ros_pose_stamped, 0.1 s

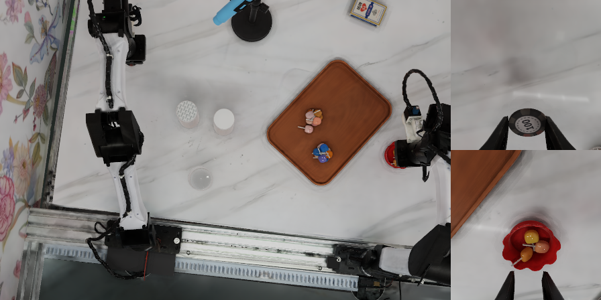R 289 -347 74, 2 0 -100, 17 -99 1, 28. L 468 392 55, 0 0 -100, 12 -99 0, 39. Camera 131 116 1333, 9 0 -100, 11 -99 1
right_pose: {position: {x: 0.2889, y: -0.3466, z: 0.0736}, orientation: {x: 0.996, y: 0.083, z: 0.010, w: 0.002}}
right_gripper: {position: 0.0285}
left_pose: {position: {x: 0.4684, y: 0.3923, z: 0.0550}, orientation: {x: 0.998, y: 0.060, z: 0.001, w: 0.001}}
left_gripper: {position: 0.0385}

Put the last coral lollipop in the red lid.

right_pose: {position: {x: 0.2907, y: -0.3085, z: 0.0865}, orientation: {x: 0.998, y: 0.058, z: 0.017, w: 0.002}}
right_gripper: {position: 0.0271}
left_pose: {position: {x: 0.4684, y: 0.3923, z: 0.0548}, orientation: {x: 0.998, y: 0.060, z: 0.001, w: 0.001}}
left_gripper: {position: 0.0279}
